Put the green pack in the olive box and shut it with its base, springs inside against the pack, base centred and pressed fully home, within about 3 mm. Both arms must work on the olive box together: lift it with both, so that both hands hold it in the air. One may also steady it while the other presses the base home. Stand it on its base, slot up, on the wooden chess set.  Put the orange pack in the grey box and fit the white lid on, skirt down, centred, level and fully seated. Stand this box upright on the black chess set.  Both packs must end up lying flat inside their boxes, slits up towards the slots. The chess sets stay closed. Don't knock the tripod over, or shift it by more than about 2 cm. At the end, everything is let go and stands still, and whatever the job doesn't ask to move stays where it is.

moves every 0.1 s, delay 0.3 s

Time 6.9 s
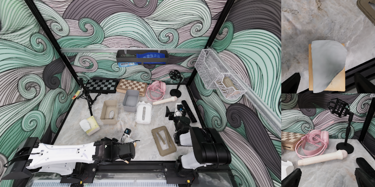C550 R567669356500514599600499500093 L481680290524589539590495456093

L503527500500499497500
L501533500
L499533500500499500500
L501523500
L501518500500500499500
L500513500
L499509500
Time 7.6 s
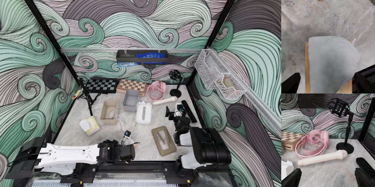C550 R567669356500514599600499500093 L480689290522589539590496457093

L498506500
L497505500
L497506500
L497505500
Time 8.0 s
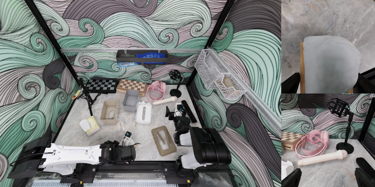C550 R567669356500514599600499500093 L481691290523589539590495457093

L498504500
L499503500
hold
hold
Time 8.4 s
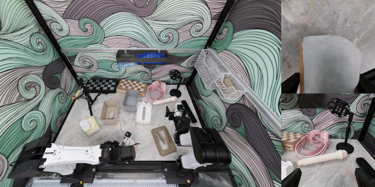C550 R567669356500514599600499500093 L480692290523589539590496457093

hold
hold
L499500500500500500491
L499500500500500500491
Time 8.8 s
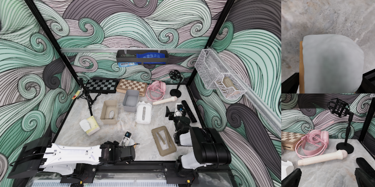C550 R567669356500514599600499500093 L480693290523589539590495457093

L499500500500500500494
hold
hold
hold
hold
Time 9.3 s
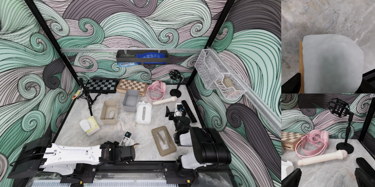C550 R567669356500514599600499500093 L480693290523589539590495457085

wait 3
L496483500500501502500
L493466499499501504500
L497453516500500502500
L505446535
L505451556502497498500
L502459564502497500500
L502463566501498502500
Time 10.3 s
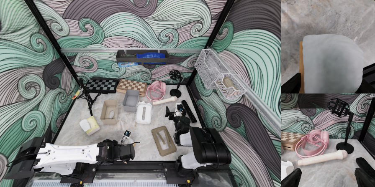C550 R567669356500514599600499500093 L480681296522590539591495460085

L504467566501499503500
L505466567501499502500
L505465566501498501500
L505465567501498501500
